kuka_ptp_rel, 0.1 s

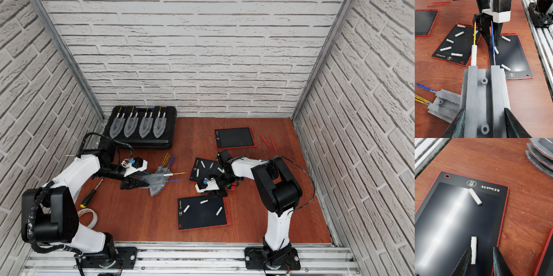R joints 26 108 58 -34 -47 -85, 239 -52 41, -27 68 -68, 93 38 1, 23. L joints 5 86 58 -61 54 89, 257 184 155, 5 -81 -58, -100 -7 1, 42. Camera -134 -58 910, 63 0 -78, 0 -100 1

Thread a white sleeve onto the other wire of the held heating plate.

R: PTP_REL {A1 -0.04, A2 0.51, A3 -0.24, A4 0.56, A5 -0.12, A6 -0.29}
R: GRIP(23.1)
L: GRIP(0.0)
